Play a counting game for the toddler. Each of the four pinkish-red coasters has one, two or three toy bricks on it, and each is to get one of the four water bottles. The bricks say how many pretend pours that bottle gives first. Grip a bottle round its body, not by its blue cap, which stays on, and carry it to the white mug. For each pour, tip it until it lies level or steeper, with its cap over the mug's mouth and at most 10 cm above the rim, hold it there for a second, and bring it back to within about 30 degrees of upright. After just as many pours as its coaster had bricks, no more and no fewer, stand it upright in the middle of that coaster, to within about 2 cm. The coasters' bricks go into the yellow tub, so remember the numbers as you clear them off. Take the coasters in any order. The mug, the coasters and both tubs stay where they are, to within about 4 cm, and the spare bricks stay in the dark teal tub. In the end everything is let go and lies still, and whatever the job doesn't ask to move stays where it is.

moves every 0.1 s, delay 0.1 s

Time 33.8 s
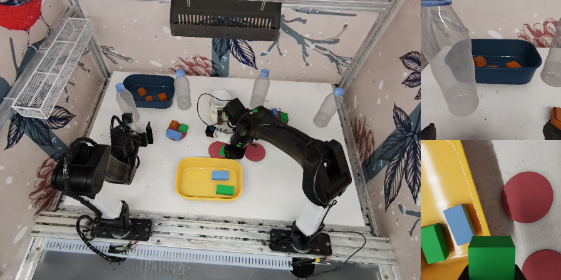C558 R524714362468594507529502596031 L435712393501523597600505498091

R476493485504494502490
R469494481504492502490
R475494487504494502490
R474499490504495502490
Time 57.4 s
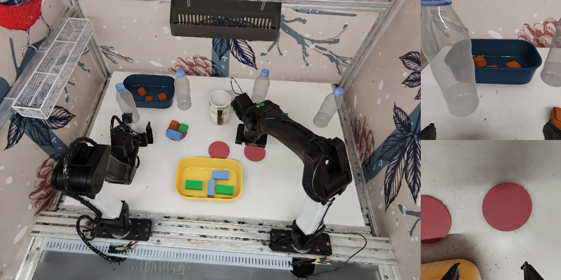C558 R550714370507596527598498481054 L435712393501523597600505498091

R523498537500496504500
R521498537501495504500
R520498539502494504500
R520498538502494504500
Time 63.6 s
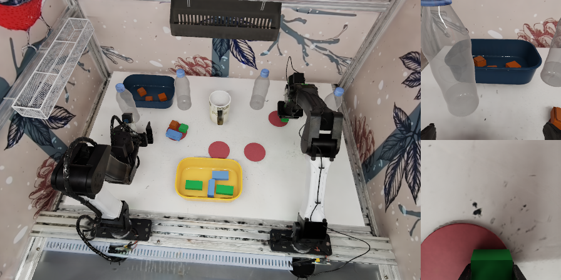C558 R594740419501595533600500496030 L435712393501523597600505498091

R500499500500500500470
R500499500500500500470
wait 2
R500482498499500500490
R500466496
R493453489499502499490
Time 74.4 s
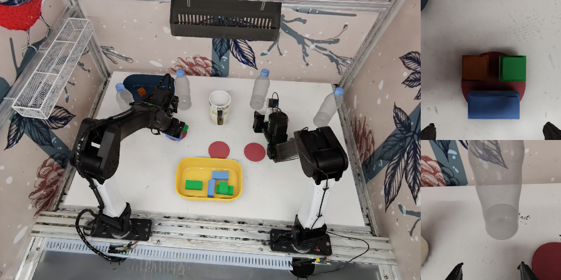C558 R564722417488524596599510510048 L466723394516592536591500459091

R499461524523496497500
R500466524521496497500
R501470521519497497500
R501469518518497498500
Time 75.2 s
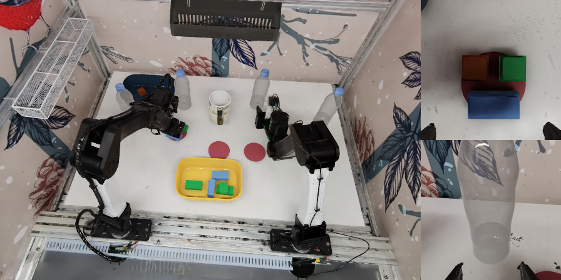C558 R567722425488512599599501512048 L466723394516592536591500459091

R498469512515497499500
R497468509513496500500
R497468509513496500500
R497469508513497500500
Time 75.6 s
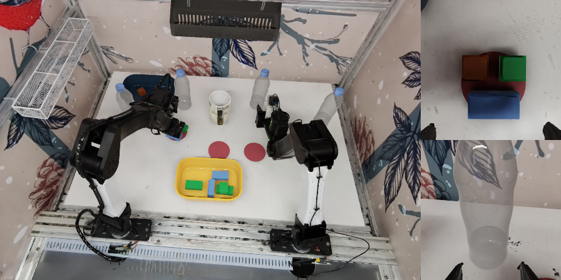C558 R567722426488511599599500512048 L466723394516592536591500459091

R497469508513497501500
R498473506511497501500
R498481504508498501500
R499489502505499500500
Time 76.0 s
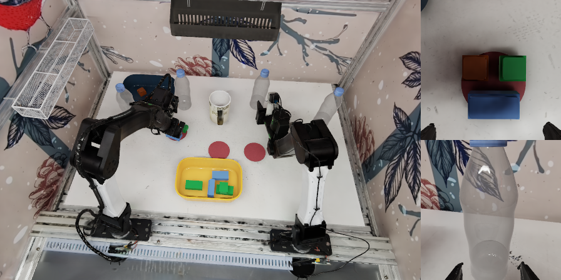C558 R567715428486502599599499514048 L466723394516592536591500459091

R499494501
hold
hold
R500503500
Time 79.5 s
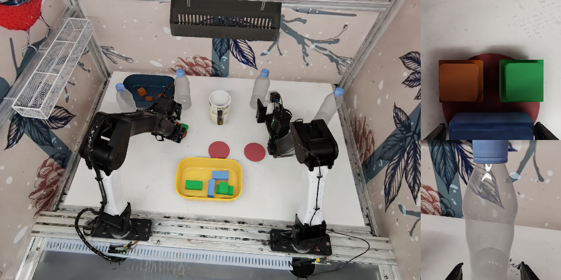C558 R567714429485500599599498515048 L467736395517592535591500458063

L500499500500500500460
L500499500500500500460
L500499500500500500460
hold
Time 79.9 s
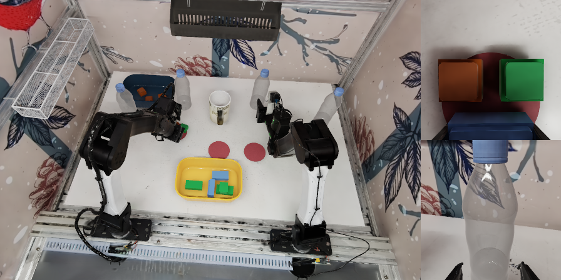C558 R567714429485500599599498515048 L467736395517592535591499458063

hold
L499484498
L499469496498500500490
L501453488496499502490
L505438486497497502490
L512443478497495502490
L516457469496492503490
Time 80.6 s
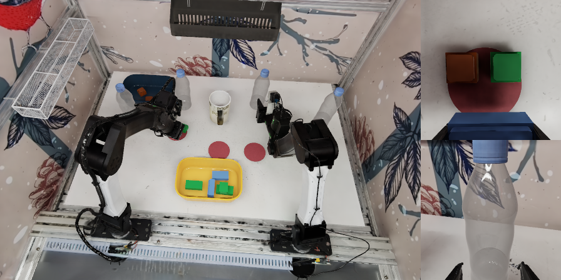C558 R567714429485500599599498515048 L470722391517593533590499457063

L514473465494490504490
L515480466494489504490
L517478470497488503490
L518475474500488502490
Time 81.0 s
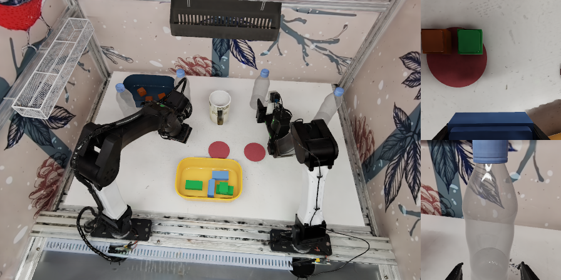C558 R567714429485500599599498515048 L477718379511596526592500461063

L520474474502488502490
L521475475502488502490
L520477476503488502490
L522479476503488501490
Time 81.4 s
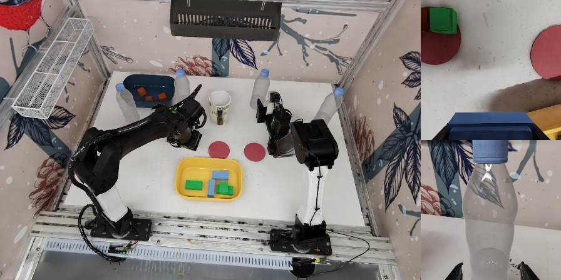C558 R567714429485500599599498515048 L487714369509596526594501465063

L522480477504488500490
L523480478505488500490
L526483481506487499490
L528487483507487498490
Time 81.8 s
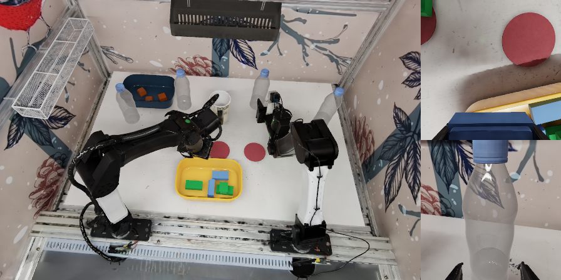C558 R567714429485500599599498515048 L497710358508596528595501469063

L528491485506487498490
L527503487506486499490
L528512490505485499490
L528516491506485499490
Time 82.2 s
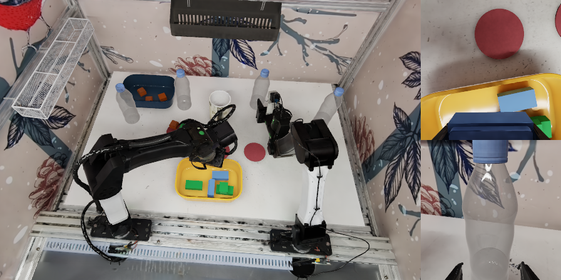C558 R567714429485500599599498515048 L507711350508594532597500476063

L526520497506486497490
L523520501507487496490
L518519505506488496490
L513519505506490498490
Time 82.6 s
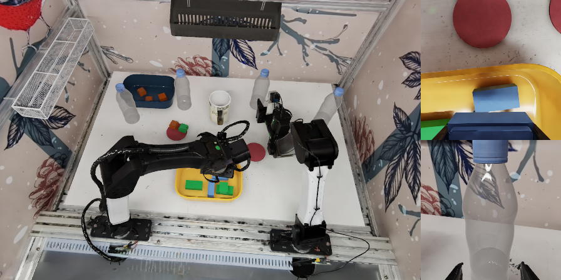C558 R567714429485500599599498515048 L515719346508594535599498483063

L505519506505492500490
L500517506504494501490
L496516504503496502490
L496514505503496502490
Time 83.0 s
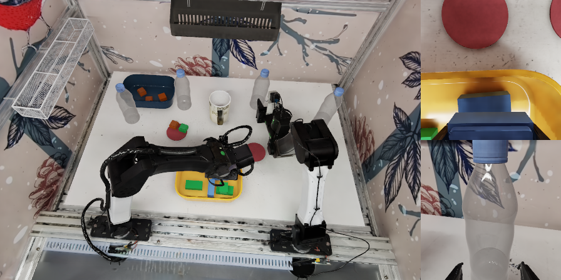C558 R567714429485500599599498515048 L517724346508593536599496488063

L495514504503497503490
L496513504503497503490
L495514504502497503490
L495513504502497503490
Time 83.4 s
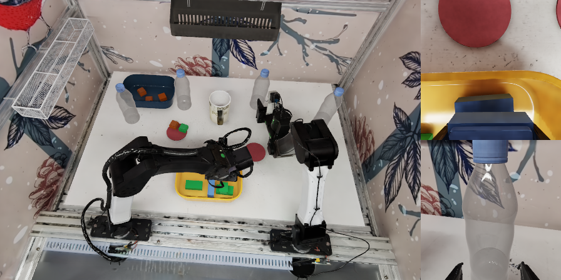C558 R567714429485500599599498515048 L517727346508593536599496488063

L495510504502497503490
L494508504502497503490
L494506504502498503490
L494505504502498504490
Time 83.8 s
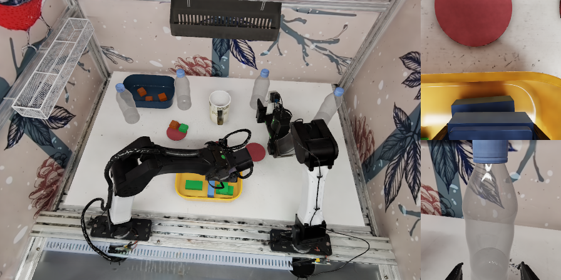C558 R567714429485500599599498515048 L518728346508593536599496489063

L494505503502498504490
L494504504502498504490
L495503503502498503490
L496501502502498502490
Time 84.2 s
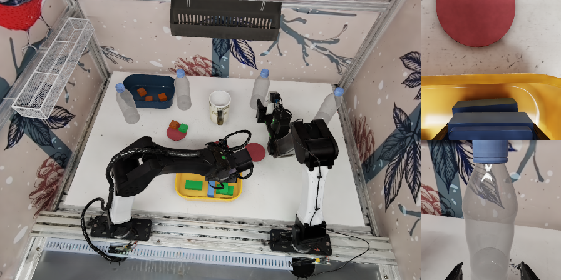C558 R567714429485500599599498515048 L517729347506593537599498489063

L497500501
L497500500
L498500499
hold
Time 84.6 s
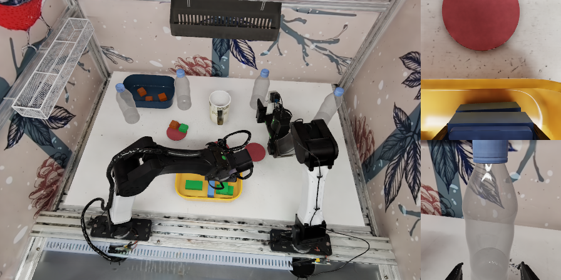C558 R567714429485500599599498515048 L516729347505592539600498491063

hold
hold
hold
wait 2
L500500500500500500515
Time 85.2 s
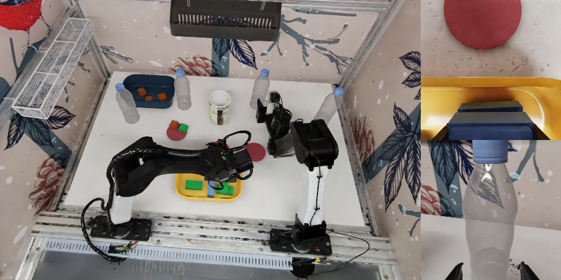C558 R567714429485500599599498515048 L516729347505592539600499491063

L500500500500500500515
L500500500500500500514
hold
hold
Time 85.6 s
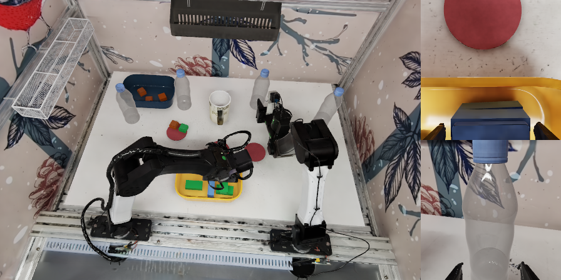C558 R567714429485500599599498515048 L516729347505592539600499491075

hold
L498486499499500501500
L496472499
L493455502499498501500
L491441507499495499500
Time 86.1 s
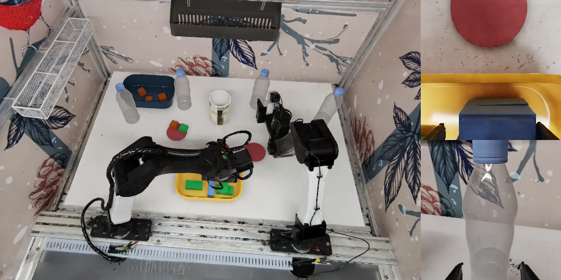C558 R567714429485500599599498515048 L515727347501593537600503491075

L484444517499489496500
L475454526499483494500
L473472524498483496500
L473482524497482496500
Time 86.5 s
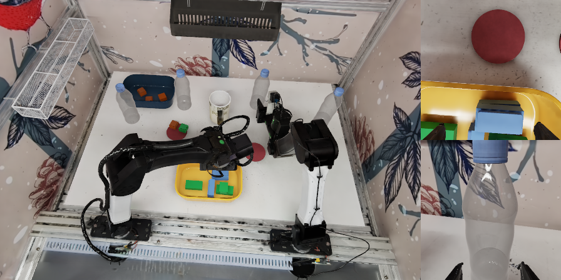C558 R567714429485500599599498515048 L510714354498593538600501504075

L477483525497481494500
L484484521498485493500
L481487526498482493500
L479490526498481493500
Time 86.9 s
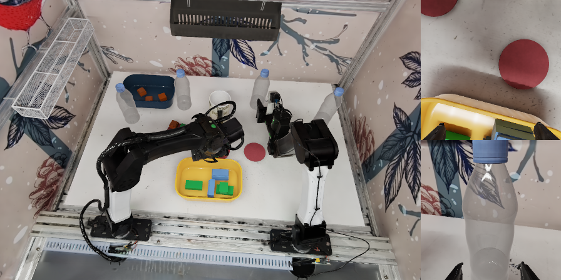C558 R567714429485500599599498515048 L503712362493593536598499521075

L484491522498484493500
L482495525498483494500
L481498526497482494500
L485499522497484495500
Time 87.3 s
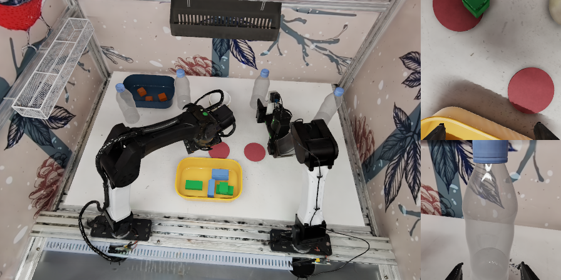C558 R567714429485500599599498515048 L496711371490594534592496539075

L481500525498482495500
L480500526498481495500
L484500523498484495500
L481500526498483494500
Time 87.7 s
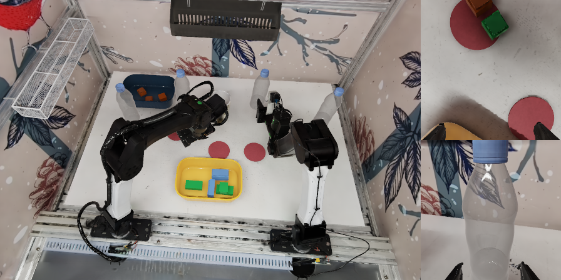C558 R567714429485500599599498515048 L490712380485594531583494556075

L480501527498482494500
L484500524499484494500
L481503527499483494500
L480506527498482494500
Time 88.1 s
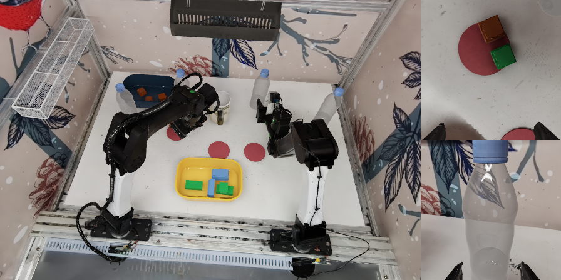C558 R567714429485500599599498515048 L483713389483594528572493569075

L482506526499483494500
L480509527499483495500
L481509524499484495500
L484508524499486495500
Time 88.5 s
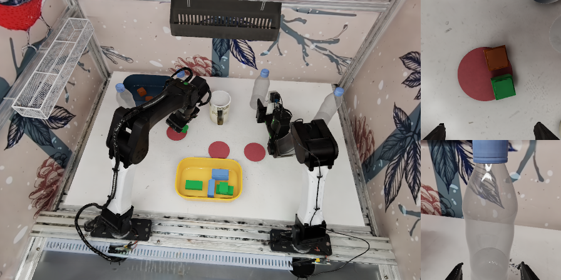C558 R567714429485500599599498515048 L477717398480595525559491581075

L487506520499488495500
L490506514499491495500
L493507510499493495500
L495507508499494496500
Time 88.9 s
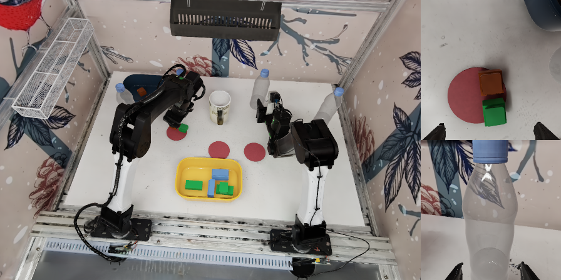C558 R567714429485500599599498515048 L472720404479595522550491586075

L497507509500495496500
L498505510500496496500
L498504510501496495500
L498503511501496495500
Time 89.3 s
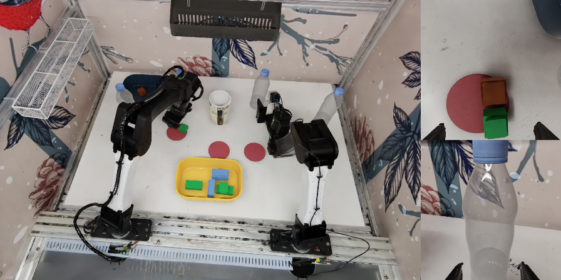C558 R567714429485500599599498515048 L471722405478595520547492588075

L498504511501496495500
L499503510501497496500
L501502508501498496500
L502499507501498496500
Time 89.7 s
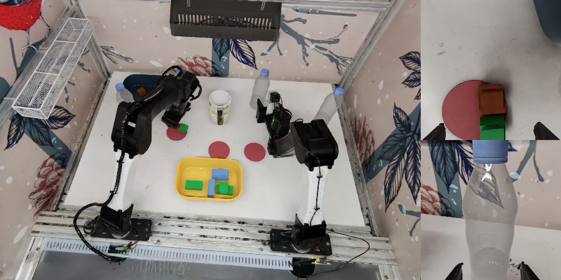C558 R567714429485500599599498515048 L469724406478596519544492589075

L503497507502498496500
L502497506502498496500
L502498505501499496500
L502498505501499496500
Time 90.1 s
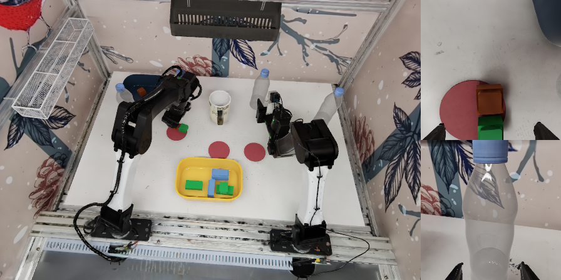C558 R567714429485500599599498515048 L470724407479596520543491590075

L501498504
L501500502
hold
hold
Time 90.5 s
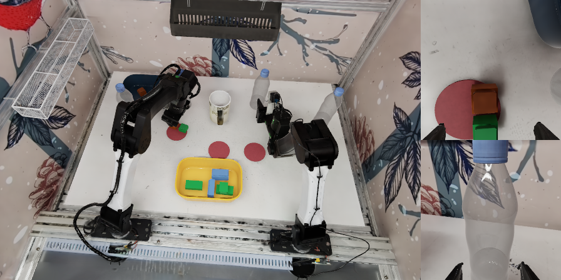C558 R567714429485500599599498515048 L470723408482596520542489590075

hold
hold
hold
L498511501500499501481
L497519503501499500481
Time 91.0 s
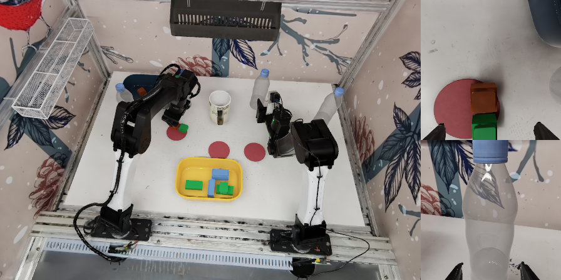C558 R567714429485500599599498515048 L470723409482596521542489590069

L496525503501498500488
L494526500
L495522500499499501500
L496517499
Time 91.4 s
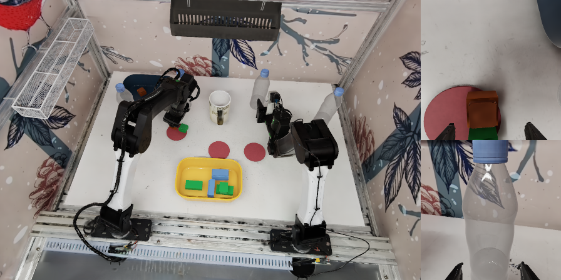C558 R567714429485500599599498515048 L469730409482596521541488590059

L497514499
L496514497
L495514496
L495515496
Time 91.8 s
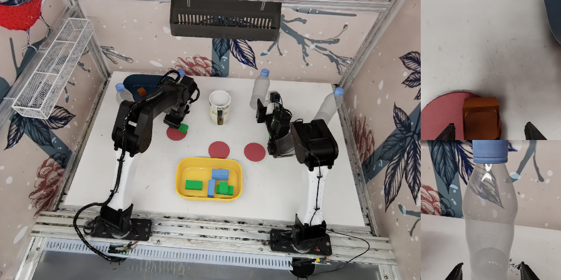C558 R567714429485500599599498515048 L469733410482596521541487590059

L495513496498500502500
L496510497
L496507496
L496505496
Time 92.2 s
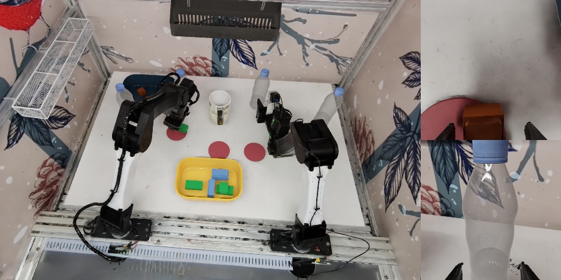C558 R567714429485500599599498515048 L469735409482596521541488590059

L496504496
L496504496
L497504496
L497502498
L498501499
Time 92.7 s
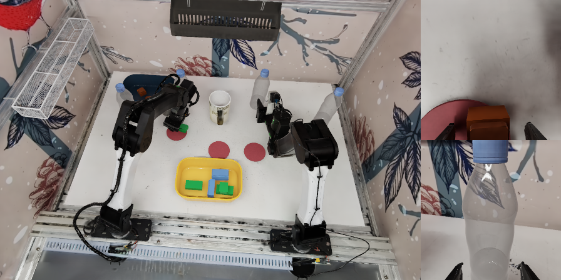C558 R567714429485500599599498515048 L469736408481596520541489591059

L498500500
hold
hold
hold
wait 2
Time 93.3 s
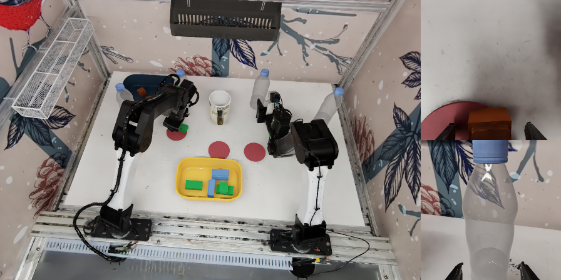C558 R567714429485500599599498515048 L468736409481596520541489591059

hold
L500500500500500500460
L500500500500500500460
L500500500500500500461
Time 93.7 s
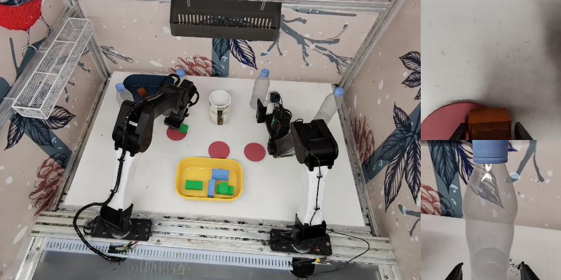C558 R567714429485500599599498515048 L468736409481596520541489591032

L500500500500500500470
L500500500500500500470
L500500500500500500470
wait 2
L499483498499500500490
L499466496498500500490
